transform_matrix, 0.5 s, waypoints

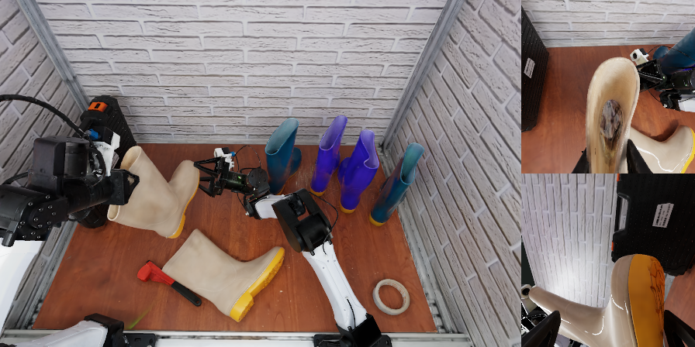R 438 129 195, 4 96 28, 9 28 -96, 94. L 279 231 370, 72 -19 -66, -15 -98 13, 27. Camera -114 -58 892, 62 -1 -78, 0 -100 1
right matrix: 0.995 0.092 0.043 0.438 -0.067 0.277 0.958 0.129 0.077 -0.956 0.282 0.195; gripper: 0.094
left matrix: 0.674 -0.145 0.725 0.279 -0.002 -0.981 -0.195 0.231 0.739 0.130 -0.661 0.370; gripper: 0.027

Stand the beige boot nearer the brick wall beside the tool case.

right matrix: 0.998 0.035 0.053 0.440 -0.060 0.237 0.970 0.111 0.021 -0.971 0.239 0.169
left matrix: 0.662 -0.136 0.737 0.281 -0.004 -0.984 -0.178 0.235 0.749 0.115 -0.652 0.372; gripper: 0.000
